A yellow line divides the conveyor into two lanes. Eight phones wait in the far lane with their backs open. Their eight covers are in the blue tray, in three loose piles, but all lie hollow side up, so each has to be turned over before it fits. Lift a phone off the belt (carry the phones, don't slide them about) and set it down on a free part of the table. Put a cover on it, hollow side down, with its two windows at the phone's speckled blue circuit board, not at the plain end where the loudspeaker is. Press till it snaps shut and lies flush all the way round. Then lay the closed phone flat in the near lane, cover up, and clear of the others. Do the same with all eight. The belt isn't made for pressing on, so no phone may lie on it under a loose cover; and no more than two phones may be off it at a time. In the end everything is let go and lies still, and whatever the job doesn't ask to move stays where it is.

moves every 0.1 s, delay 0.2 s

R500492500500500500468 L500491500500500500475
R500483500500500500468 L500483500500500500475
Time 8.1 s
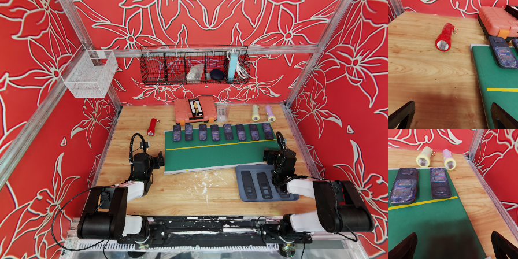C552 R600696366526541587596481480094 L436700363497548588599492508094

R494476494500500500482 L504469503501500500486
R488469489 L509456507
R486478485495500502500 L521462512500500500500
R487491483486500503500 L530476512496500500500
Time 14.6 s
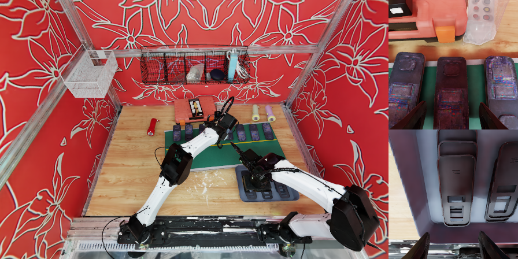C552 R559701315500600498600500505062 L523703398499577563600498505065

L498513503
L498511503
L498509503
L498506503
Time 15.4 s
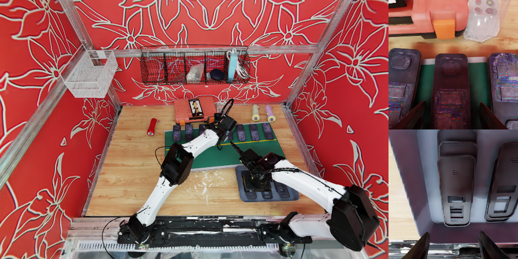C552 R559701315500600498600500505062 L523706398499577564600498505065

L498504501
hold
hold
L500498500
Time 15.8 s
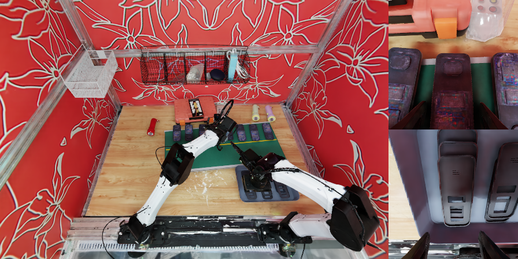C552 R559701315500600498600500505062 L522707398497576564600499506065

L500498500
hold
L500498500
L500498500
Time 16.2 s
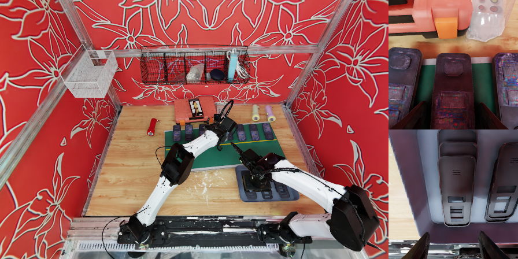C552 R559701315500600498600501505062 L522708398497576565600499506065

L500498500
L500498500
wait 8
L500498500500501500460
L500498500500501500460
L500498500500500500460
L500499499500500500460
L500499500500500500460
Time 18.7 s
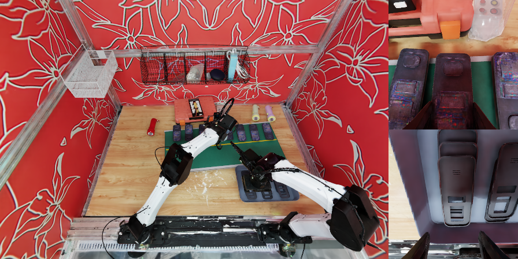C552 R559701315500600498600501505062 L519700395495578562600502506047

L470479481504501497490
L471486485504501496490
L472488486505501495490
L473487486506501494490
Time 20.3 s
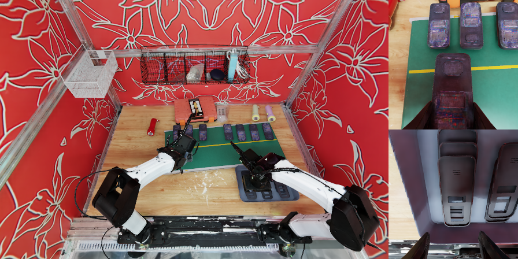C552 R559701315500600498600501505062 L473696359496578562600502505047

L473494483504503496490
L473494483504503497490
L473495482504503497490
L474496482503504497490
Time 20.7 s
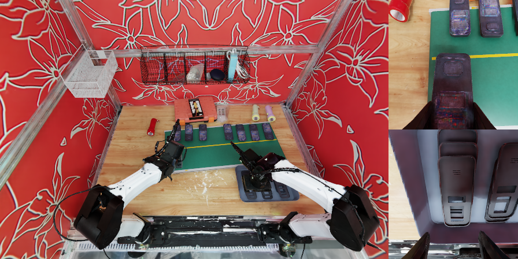C552 R559701315500600498600501505062 L463696353496578563600501505047

L473498481502504498490
L473500479502504498490
L473504478501505499490
L474507477500505499490
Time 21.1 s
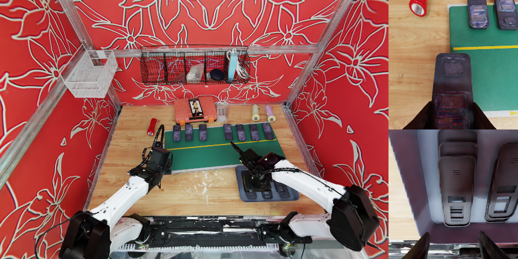C552 R559701315500600498600501505062 L451695345497576565600499506047

L478509480500505499490
L482510482499506499490
L488511486500506499490
L491511489500507499490
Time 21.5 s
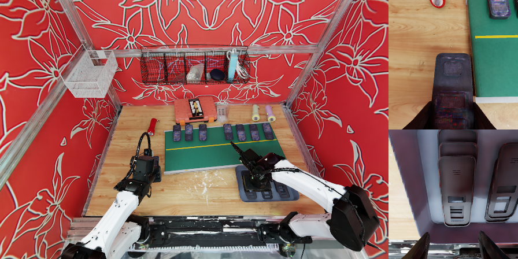C552 R559701315500600498600501505062 L440698337496576565600499507047

L496511493501507498490
L498511496501506498490
L501508499502505498490
L502505502503505498490
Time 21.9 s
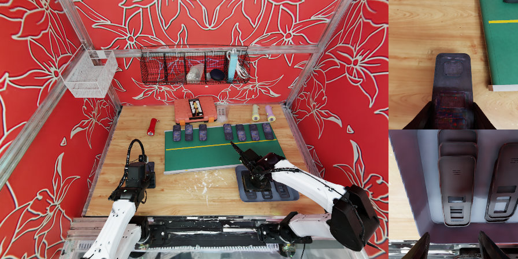C552 R559701315500600498600501505062 L436702333497577563600500506047

L502501506505504498490
L501499508506504498490
L501499508506503498490
L501499507506503499490
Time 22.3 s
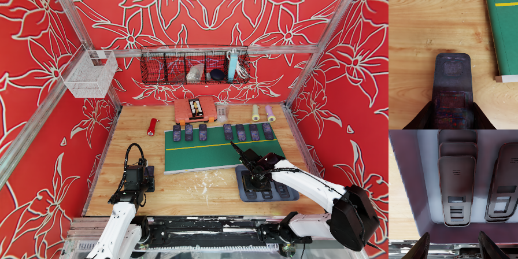C552 R559701315500600498600501505062 L435706330498579561600499504047

L501499507506503499490
L501499507506503498490
L501496508506503498490
L503494509506503498490
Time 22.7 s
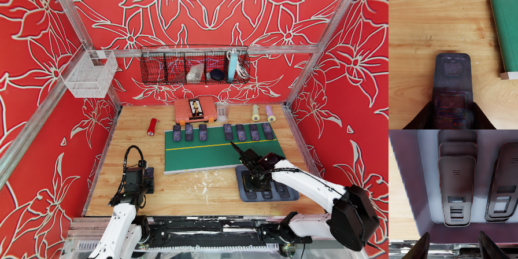C552 R559701315500600498600501505062 L434709329498579561600499504047

L504492510506503498490
L504492510506503498490
L504492509506502499490
L503493509505502499490
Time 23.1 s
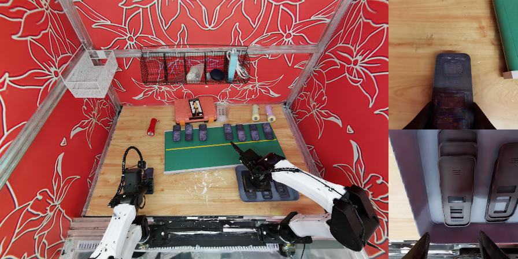C552 R559701315500600498600501505062 L434709329499579561600499503047

L503494507504502499490
L502496505503501499490
L502498503
hold
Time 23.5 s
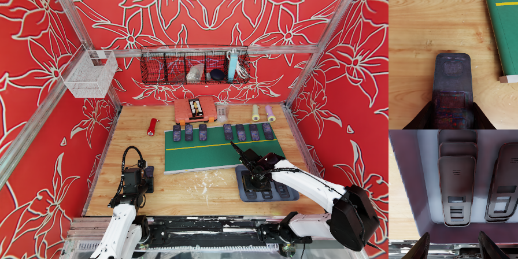C552 R559701315500600498600501505062 L434708331500576565600498502047

hold
hold
hold
hold
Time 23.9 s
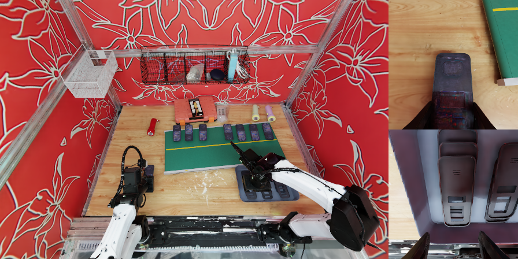C552 R559701315500600498600501505062 L434707332501575566600498501047

R500502500 L500505499
R501504501501499500500 L500509499
R502506501 L499510499
R503508500 L499509501
R504511498 L499506502
R505512498499498500500 L500504503
R505512498 L500503503
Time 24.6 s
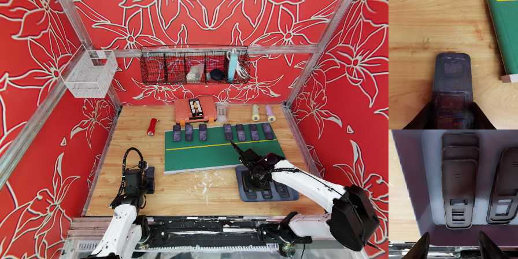C552 R558702316498600500600502506062 L434711331501576564600498501047

R505511499 L500503503
R504513498 L499503503
R504514498 L499504503
R504515497 L499504502
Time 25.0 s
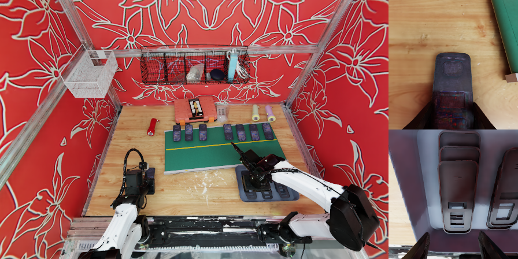C552 R559704316498600500600502507062 L434713331501577564600498501047

R504514498 L500504502
R503514498 L500502502
R503514498
R503514497 L499500502501500500522
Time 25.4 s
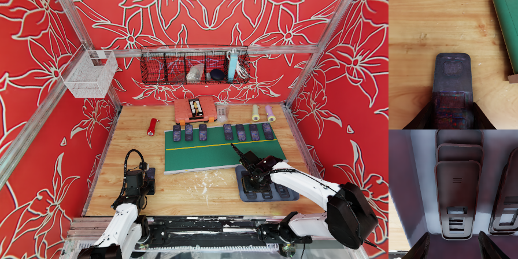C552 R559707316498600500600502507062 L434714331501576565600498501047

R503513497 L499500502501500500522
R503510498 L500500502501500500519
R503508498
R504506497 L500497497499501499500
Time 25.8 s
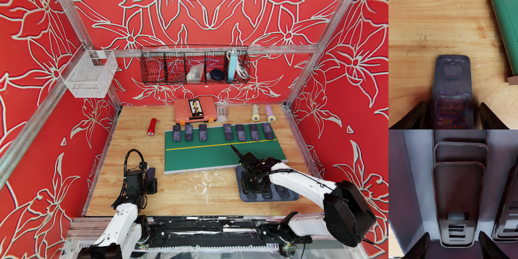C552 R559709316498600500600502507062 L434714332501575566600498501067

R504506496 L499492496498501497500
R505505495 L501487496498502496500
R505505496 L501484496497502496500
R504504496 L503483497497503496500
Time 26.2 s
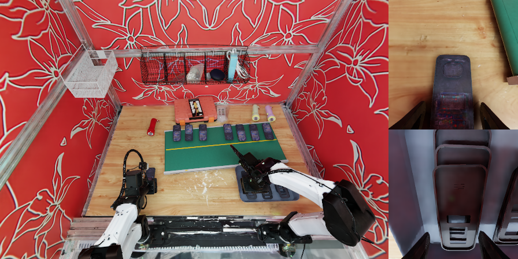C552 R559710316498600500600502507062 L434713331502575566600496501067

R502502498 L502485496496503496500
L502490495496502497500
L502491495496502497500
L503490496497503497500
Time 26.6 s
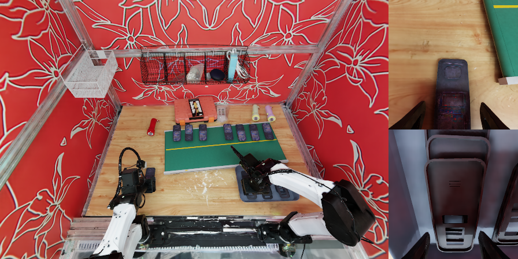C552 R560711315499600499600501507062 L434709331506576565600492501067

L502487497498502497500
L502486498498502498500
L502489498
L501493498
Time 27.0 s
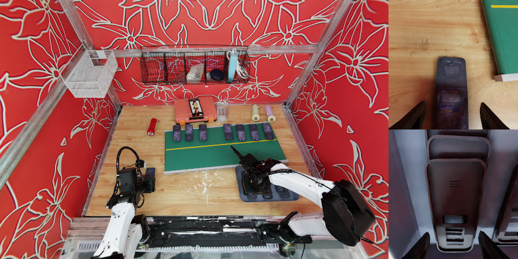C552 R560711315499600499600501507062 L434708331508577563599490500067

L500495498
L500495499
L500494499
L500495500
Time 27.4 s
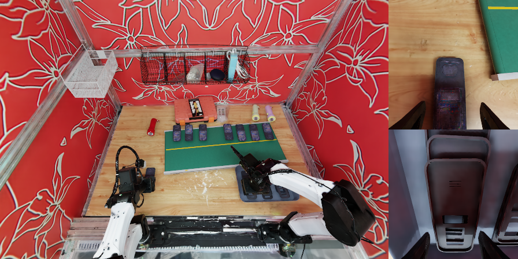C552 R560711315499600499600501507062 L435707330509578563599489499067

L500497500
hold
hold
hold
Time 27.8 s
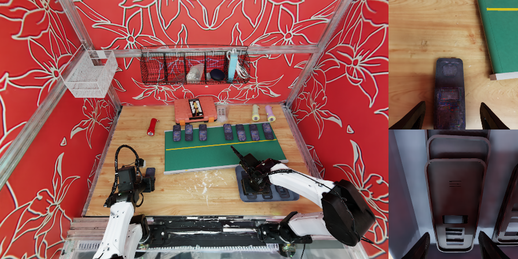C552 R560711315499600499600501507062 L435706330510578562599489498067

L500498501
hold
hold
hold
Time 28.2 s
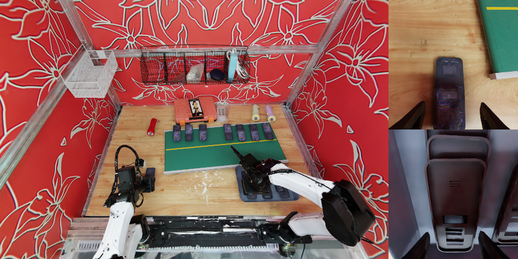C552 R560711315499600499600501507062 L435705330510578562599489498067

hold
hold
R500500500501499500460
R500500500501499500460
R500500500501499500460
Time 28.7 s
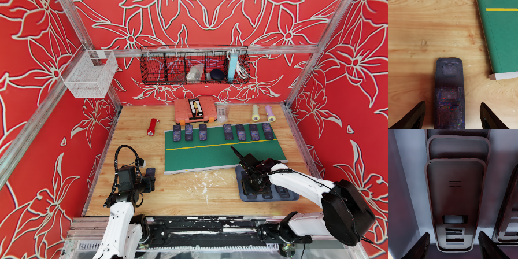C552 R560711315499600499600501507046 L435705330510578562599489498067

R500500500500499500460
R500500500500499500460
hold
hold
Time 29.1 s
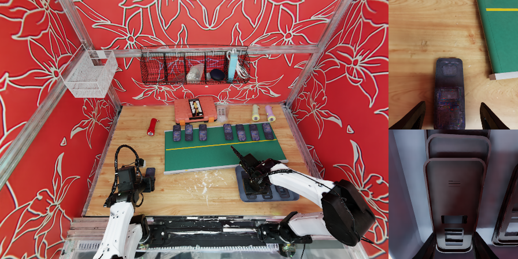C552 R560711315499600499600501508046 L435705330510578562599489498067

R500491500
R499483500
R499477500500500504490 L508497502499502495510
R497472502501501508490 L516494503497504490510
R497471503501501516490 L528490505494506483506
R497471502499501521490 L536489506491508478500
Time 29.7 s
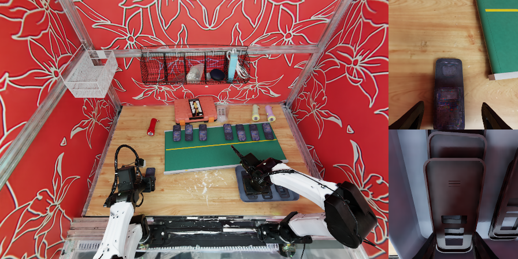C552 R560707315497600499600503508046 L436704331512577563599487497076

R493470502499500525490 L542490504490509475500
R488469502499498527490 L543489503489509474500
R478469505499497529490 L545488501489509474500
R472468509500497530490 L545485502489509473500
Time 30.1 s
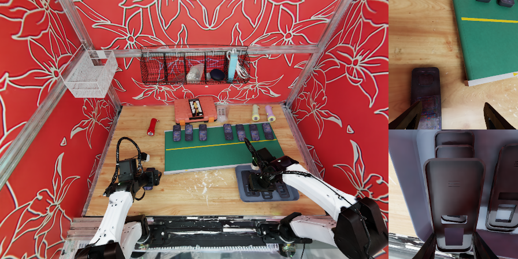C552 R561701316477597499597523504046 L446700334532578554594467491076

R468471511500497531490 L545486501489509473500
R468474512501497531490 L544486500488509472500
R465476515501498532490 L545485500488509472500
R461478519501498532490 L545483502489509472500
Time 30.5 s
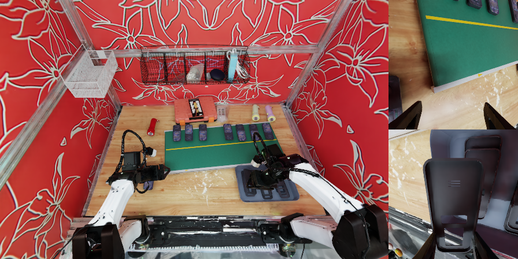C552 R556695317455589497589545503046 L456697337552572545584448487076

R458478521501499532490 L545481504490509472500
R457478522501500532490 L544480506490509472500
R457478523501501533490 L543479506491509472500
R457478522500501533490 L542478507491509472500
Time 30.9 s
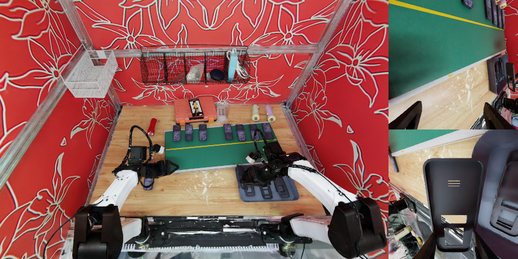C552 R546691321431572496572570503046 L470693338574559530565425488076

R456477523500500533490 L542477506491509472500
R455475523500500533490 L542476507491509472500
R458473522501499532490 L541475507492510472500
R462473522501499531490 L540474508492510472500
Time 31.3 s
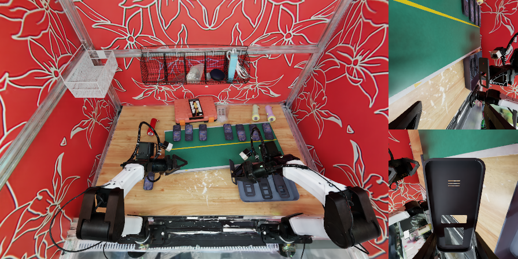C552 R535689327414551497551586499046 L483688340589542519544410492076

R467472521502499528490 L534477506492510472500
R470472519503499525490 L528480503492510472500
R474472516504499522490 L524484499494508479500
R477473514505498520490 L522483497497507485500
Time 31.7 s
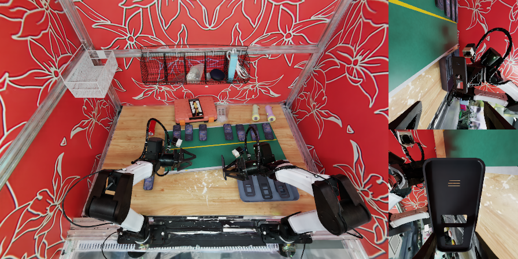C552 R526688331405530498530595495046 L494684344598519510519402499076

R481475511505498517490 L521481496500506489500
R484477509505498515490 L517486496501504492500
R486478507505498513490 L514493497500502495500
R488480506505498512490 L512497498499501496500
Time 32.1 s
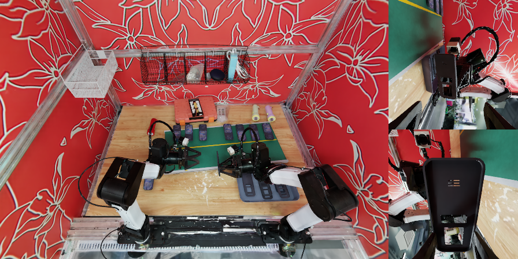C552 R520685335401516499516599495046 L501680344600507504507400501076

R489483505505498511490 L511498500499500497500
R489485504504498510490 L510500502499500497500
R490485503504498510490 L509501503
R490485503504498510490 L509501503500499497500
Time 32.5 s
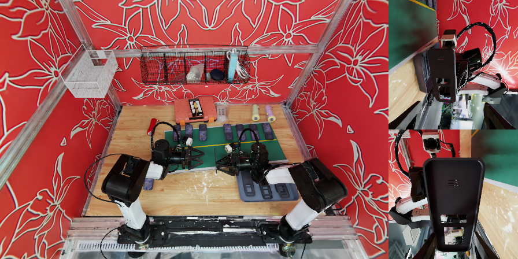C552 R517683337400508500508600495046 L504679343600503501503400502076

R492486502504499508490 L509501502500499497500
R494487501504499506490 L510502502500499497500
R496488501505499504490 L507501502
R497491501504499503490 L504500502
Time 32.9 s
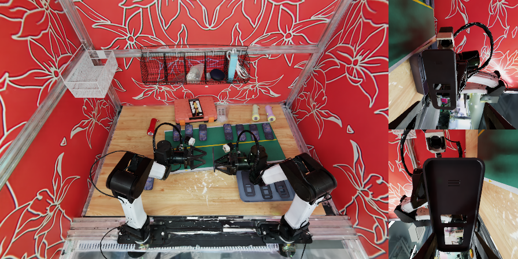C552 R516682337400502499503600495046 L507679343600501499501400503076

R497493501504499502490 L501501503
R497493501504499502490 L501502503
R497494501503499502490 L501503502
R498495502503500502490 L501504502
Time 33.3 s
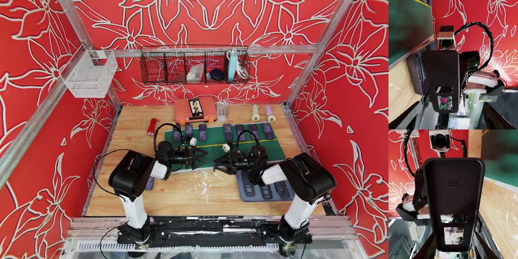C552 R515681337400501499501600497046 L508678343600500499500400502076

R499496502 L501504502
R499498502 L501503500
hold
hold
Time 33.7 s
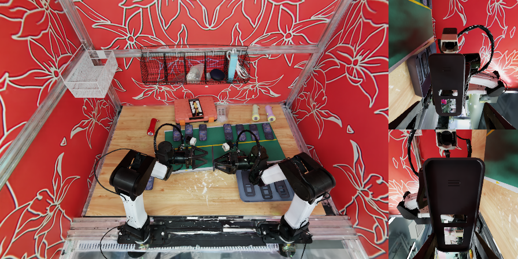C552 R515679337400500498500600499046 L508679344600500501500400502076

hold
L499502499
L499502499
L499502499
L499502499
L499502499
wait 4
L503501500
L507501499
L509501500
